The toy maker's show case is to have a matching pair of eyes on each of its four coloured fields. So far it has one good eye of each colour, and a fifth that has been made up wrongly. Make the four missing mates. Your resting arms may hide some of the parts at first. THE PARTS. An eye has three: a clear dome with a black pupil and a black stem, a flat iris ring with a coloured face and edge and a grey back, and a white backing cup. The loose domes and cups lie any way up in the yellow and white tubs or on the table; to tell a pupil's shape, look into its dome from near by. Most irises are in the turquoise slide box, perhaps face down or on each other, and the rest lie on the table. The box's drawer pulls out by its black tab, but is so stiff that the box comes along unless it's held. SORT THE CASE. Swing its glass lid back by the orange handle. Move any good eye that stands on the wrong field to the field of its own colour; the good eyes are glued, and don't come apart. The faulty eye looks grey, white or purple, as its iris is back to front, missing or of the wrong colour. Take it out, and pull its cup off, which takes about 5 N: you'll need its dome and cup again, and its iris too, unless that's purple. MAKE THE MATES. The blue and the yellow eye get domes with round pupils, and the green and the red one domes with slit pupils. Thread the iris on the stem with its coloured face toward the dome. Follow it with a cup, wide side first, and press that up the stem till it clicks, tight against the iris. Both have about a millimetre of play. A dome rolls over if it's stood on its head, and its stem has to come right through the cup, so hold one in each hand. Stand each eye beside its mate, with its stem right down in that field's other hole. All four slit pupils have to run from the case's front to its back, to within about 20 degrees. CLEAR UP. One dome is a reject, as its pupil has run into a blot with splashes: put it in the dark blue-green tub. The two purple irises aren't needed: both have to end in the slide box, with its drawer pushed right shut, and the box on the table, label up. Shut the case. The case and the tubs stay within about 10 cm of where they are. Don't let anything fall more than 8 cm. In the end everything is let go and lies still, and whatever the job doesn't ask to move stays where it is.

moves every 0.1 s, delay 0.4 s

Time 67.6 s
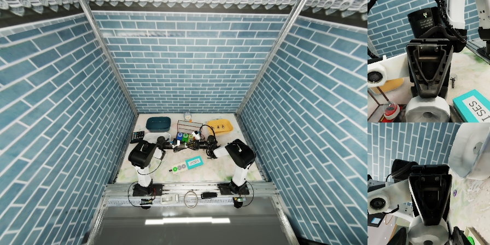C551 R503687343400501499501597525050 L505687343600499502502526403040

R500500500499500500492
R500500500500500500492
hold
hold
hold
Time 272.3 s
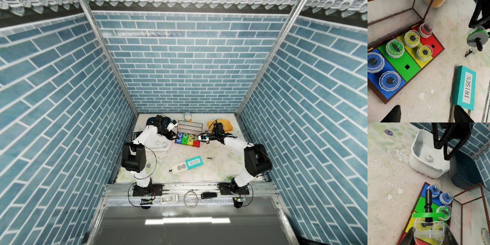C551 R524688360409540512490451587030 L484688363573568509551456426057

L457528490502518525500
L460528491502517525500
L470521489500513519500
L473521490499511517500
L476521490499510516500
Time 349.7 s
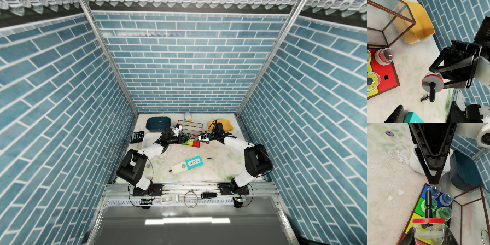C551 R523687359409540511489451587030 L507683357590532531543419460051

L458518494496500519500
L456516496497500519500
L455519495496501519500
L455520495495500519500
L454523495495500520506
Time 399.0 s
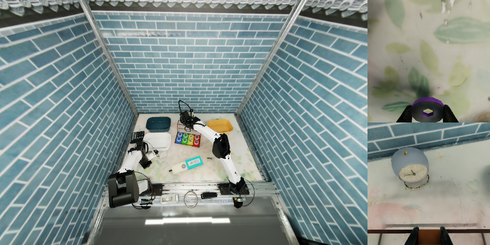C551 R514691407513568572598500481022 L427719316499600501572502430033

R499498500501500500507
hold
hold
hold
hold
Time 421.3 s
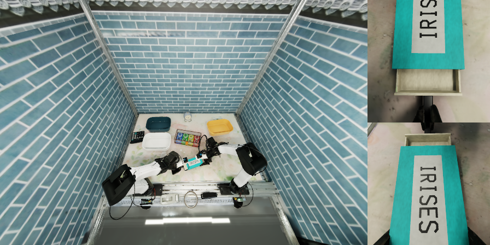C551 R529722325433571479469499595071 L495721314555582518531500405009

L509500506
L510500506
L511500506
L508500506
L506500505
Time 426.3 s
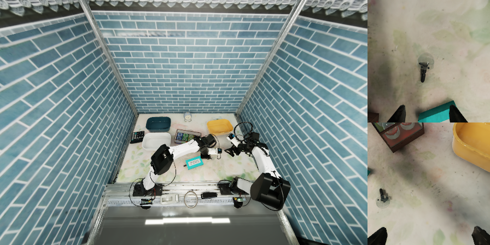C551 R587692344456578545574502568093 L548704329542591501490505401047

R530501515500519497500 L503524494498509512500
R527501515500518497500 L499524492498508512500
R526501515500517497500 L497524491498508512500
R524501513500516497500 L496523491498507511500
R520501511500512497500 L495522492498505510500
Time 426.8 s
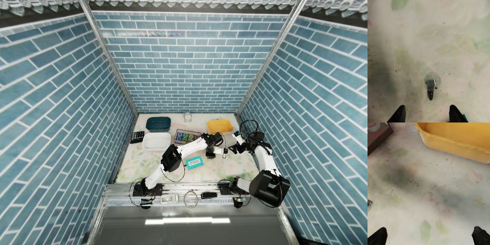C551 R596692347467580550585503552093 L557705331537593497479505402047

R518501511501512497500 L492521492498504509500
R518501511501513497500 L492520492498502508500
R518502512501514497500 L493519492498502507500
R518503511500515497500 L495518493499501507500
R516503510500514497500 L495518494499501506500
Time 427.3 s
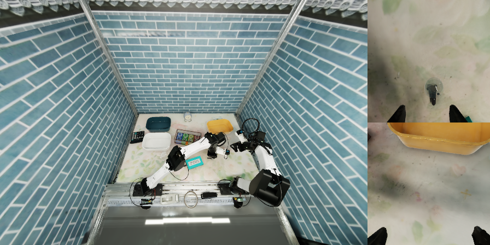C551 R602692350477581554593502536093 L559706331532595494471504404047

R513503508500510497500 L496516495499501505500
R510503507501507498500 L497511496499500504500
R509503506501504498500 L497507498
R507503505501503498500 L498505499
R507504505501503498500
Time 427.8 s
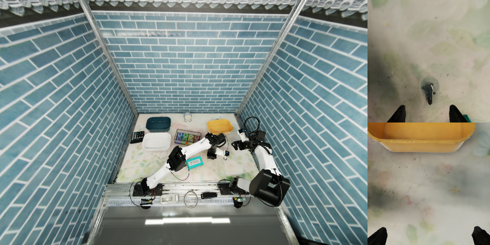C551 R606692352486582556597501523093 L558709330528596493469502405047

R507504505501502498500 L501497501
R505504503 L502496501
R503505501 L502496501
R502504500 L502496501
R501502499 L502496501
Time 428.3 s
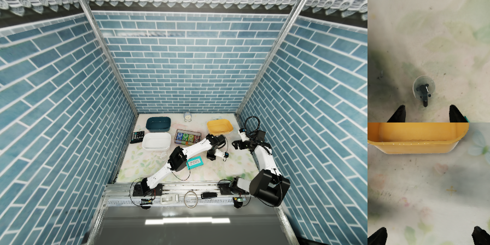C551 R607692353489582557598500520093 L557712329524597492469499405047

L501498500
hold
hold
hold
L501507501
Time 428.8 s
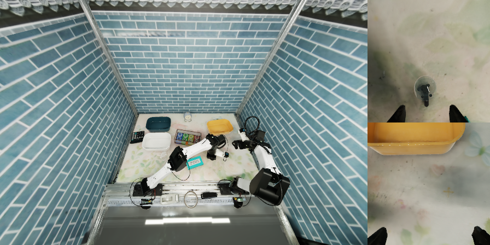C551 R608693354490581557598499519093 L557711329524597492469500405047

L501515502500499499500
L501513502
L502512502
L506505504501498496500
L505506504501498497500
L504503503501498498500
L505500504501499497500
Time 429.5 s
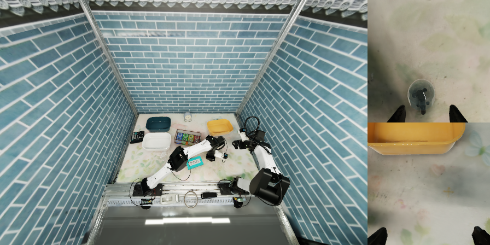C551 R608693354490581557598499519093 L556717329522597491469498405047

L504502503
L503505502
L502508501
L502509500
L501507500
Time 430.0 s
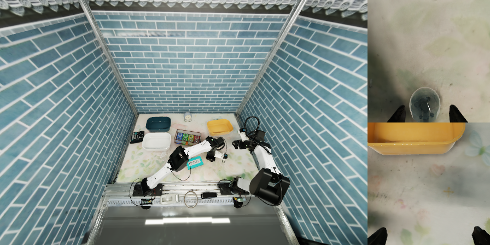C551 R608693354490581557598499519093 L557720330524597492470499405047

L501506500
L501503500
L501502500
L500502500
L500502500
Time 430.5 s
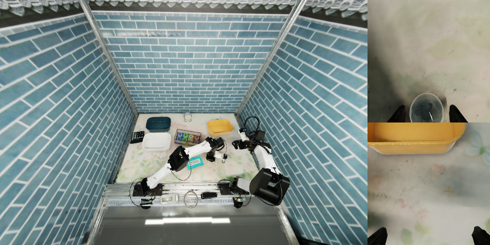C551 R608693353490582557598499519093 L558722330525597492470500404047

hold
hold
hold
L500501499500500500492
L500500500500500500492
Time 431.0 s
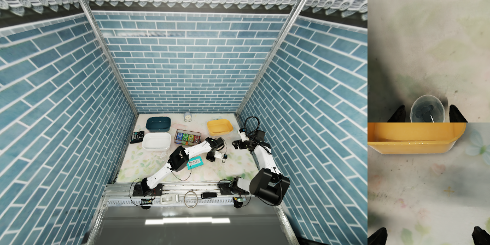C551 R608693353490582557598499519093 L558722330525596493471501404047

L500500500500500500484
L500499500500500500484
L500499500500500500484
L500499500500500500484
L500499500500500500492
L500499500500500500492
L500499500500500500492
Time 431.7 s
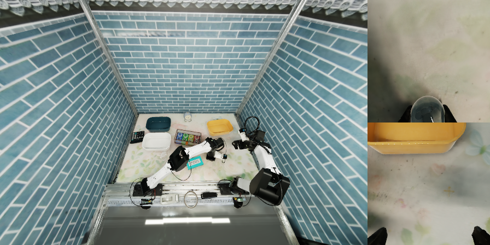C551 R608693353490582557598499519093 L558723330525597493471500404031

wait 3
L501487500
L503474501
L496463506498492498490
L487463510496485497490
L470469513493479499490
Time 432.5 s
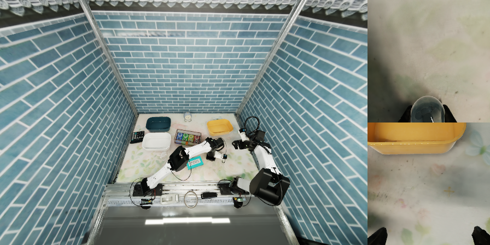C551 R608693353490582557598499519093 L558723330525597493471500404031

L466458521493476496490
L464448532495474492490
L463445536496474490490
L464455533497477491490
L468464529497480492490
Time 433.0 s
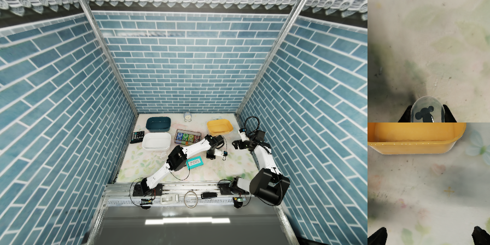C551 R608693353490582557598499519093 L555714331525596492482497402031

L471472526497482492490
L471476525497484492490
L469476527498484492490
L469474529499484492490
L480476521500489493490
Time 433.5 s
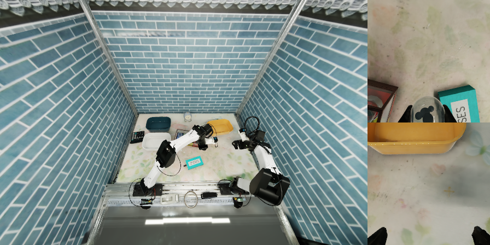C551 R608693353490582557598499519093 L540700343532595497511493401031

L479478520500490493490
L476480520500490493490
L469479524499488493490
L476479520501490494490
L475480522501490494490
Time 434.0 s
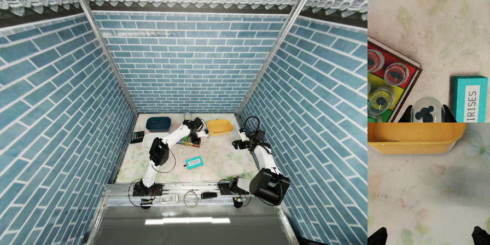C551 R608693353490582557598499519093 L527696354536593500532487406031

L474482521500490494490
L469483523499489494490
L476485517500491495490
L473484518500490495490
L472484518500490495490
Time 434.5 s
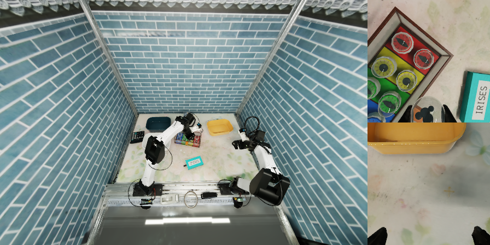C551 R608693353490582557598499519093 L516693363540592503545484412031

L468484522499489494490
L474485516500492495490
L473485519500491495490
L474485520500490495490
L470484525500489494490
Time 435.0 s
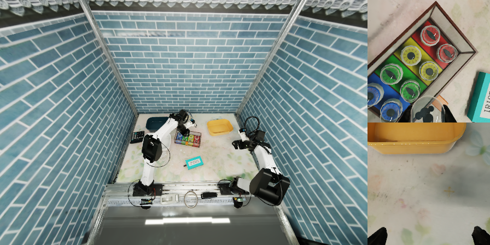C551 R608693353490582557598499519093 L506692371542591506556480420031

L477487520500492495490
L474493521499491496490
L473500521497490496490
L469504525496488496490
L476504519497491496490
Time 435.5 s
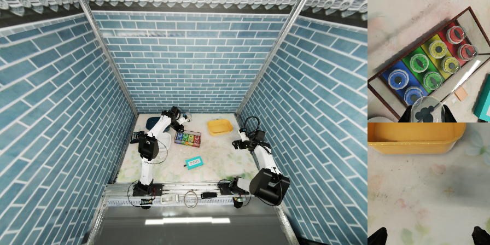C551 R608693353490582557598499519093 L494689379544589512566477429031

L474504521497490496490
L474503522497490496490
L469503527497488495490
L476503520498491496490
L473506519497490496490
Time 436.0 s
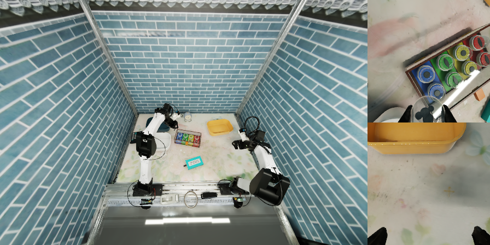C551 R608693353490582557598499519093 L483688387544588516575474439031

L473506520497489495490
L469508526497487495490
L476507519497490496490
L473509520496488496490
L473510520496487495490
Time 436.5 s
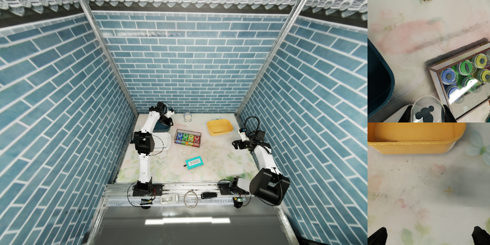C551 R608693353490582557598499519093 L472689395544587520582470451031

L471511524496486495490
L467516525496484494490
L465520525495482494490
L470520520495484494490
L473522522496483494490
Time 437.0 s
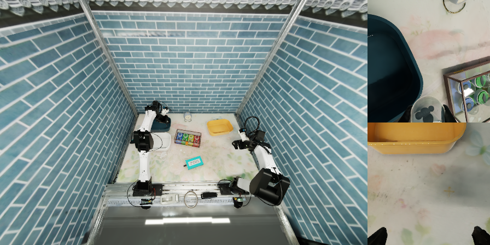C551 R608693353490582557598499519093 L461692404544586525587465466031

L475525521497482494490
L479523520498484495490
L481527520499484495490
L482531519499485495490
L484533517499486496490
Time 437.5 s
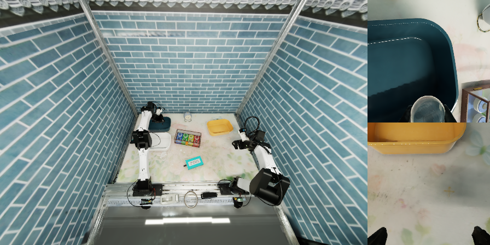C551 R608693353490582557598499519093 L449700412542586528591460486031

L485528516500488497490
L489524513501491498490
L491521511502495499490
L493519508502497500490
L493516508503498500490
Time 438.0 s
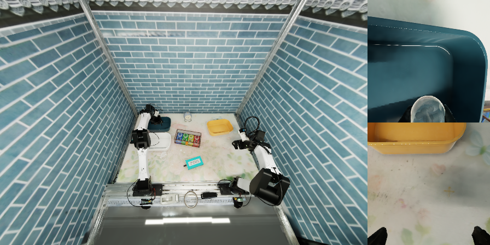C551 R608693353490582557598499519093 L443710416541585532589455506031

L493516506
L493513505
L493510506
L493508507503499501490
L493509506
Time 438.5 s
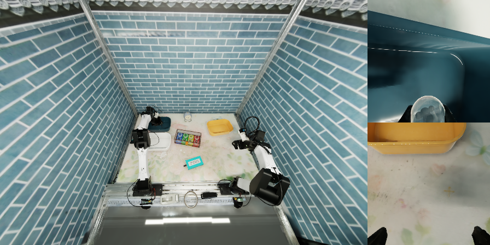C551 R608693353490582557598499519093 L442716418541585534588454511031

L493510504
L493509503
L493508503
L493507503
L493507503
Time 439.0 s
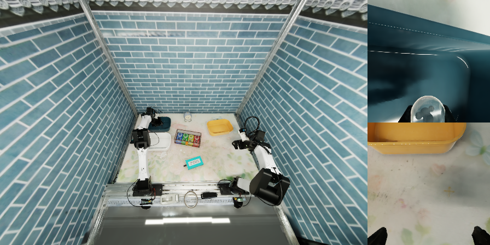C551 R608693353490582557598499519093 L442718419540585535588454511031

L493507503
L494506503
L495505502
L497505500
L499504499
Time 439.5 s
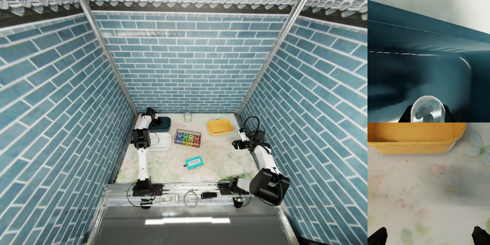C551 R608693353490582557598499519093 L442719419540584535588454511031

L500502499
hold
hold
hold
L501500500500500500515
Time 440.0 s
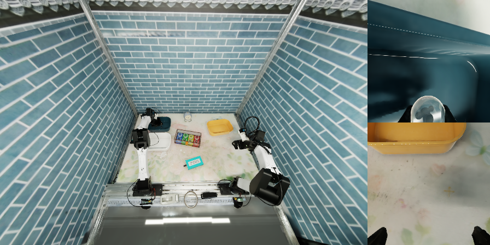C551 R608693353490582557598499519093 L441720419540584536588454512031

L501500500500500500515
L501500500500500500512
hold
hold
hold
L496482495
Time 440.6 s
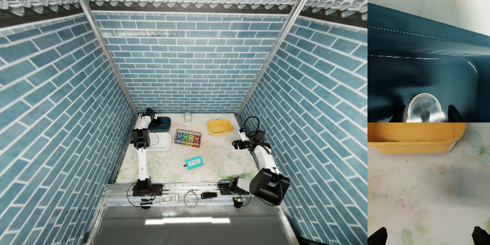C551 R608693353490582557598499519093 L440720419540584536588454512045

L491464490
L489451483503500500500
L488436479508501500500
L491426473513501500500
L494421474518502500500
L498426474520503500500
L499432474520503500500
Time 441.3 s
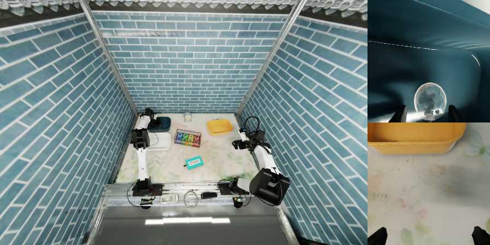C551 R608693353490582557598499519093 L439719415539586533588454515045

L500449485516503500500
L500463496512502500500
L501475505509502500500
L501483503506502500500
L501484502506502499500
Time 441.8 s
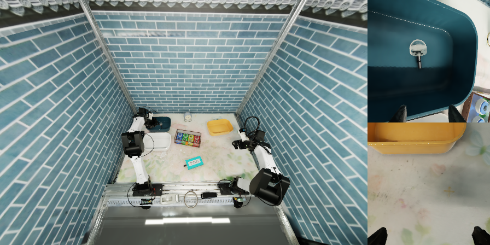C551 R608693353490582557598499519093 L436698401539582543588453510045

L502484501505502499500
L501485501505502500500
L500485500504501500500
L500488500504501500500
L500493500
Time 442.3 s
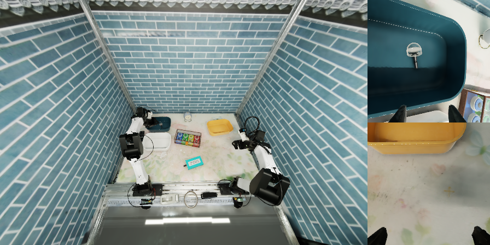C551 R608693353490582557598499519093 L436694401539579547588453507045

hold
L500504500
L500504500
L500504500
L500504500
